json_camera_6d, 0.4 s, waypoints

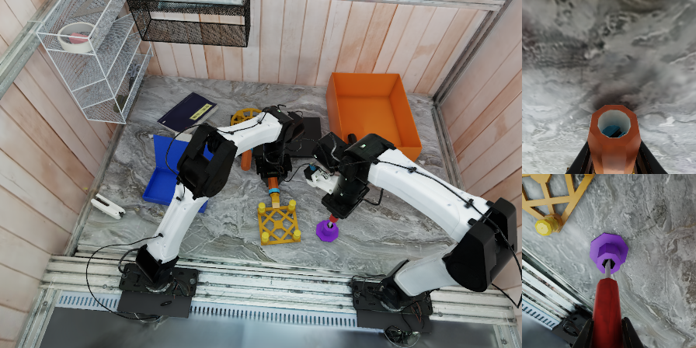R 197 94 818, 1 53 85, 70 -60 37, 23. L 37 25 1004, 0 67 74, 99 -8 7, 29. Camera 894, 1 -52 -85
{"right": {"position": [0.197, 0.094, 0.818], "rotation": [-0.709, -0.593, 0.381, 0.705, -0.603, 0.374], "gripper": 0.023}, "left": {"position": [0.037, 0.025, 1.004], "rotation": [-0.106, -0.740, 0.664, 0.994, -0.081, 0.069], "gripper": 0.029}}

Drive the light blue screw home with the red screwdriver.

{"right": {"position": [0.197, 0.097, 0.823], "rotation": [-0.710, -0.590, 0.384, 0.704, -0.602, 0.378], "gripper": 0.018}, "left": {"position": [0.037, 0.025, 1.004], "rotation": [-0.105, -0.740, 0.664, 0.994, -0.081, 0.067], "gripper": 0.024}}
